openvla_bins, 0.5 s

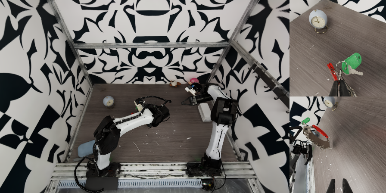R 284 48 904, -92 26 29, 31 4 95, 12. L -40 104 807, -49 -15 86, 80 -45 39, 1. Camera 885, 1 -62 -78

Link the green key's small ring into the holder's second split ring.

128 128 128 128 128 128 32 128 126 125 128 128 128 0
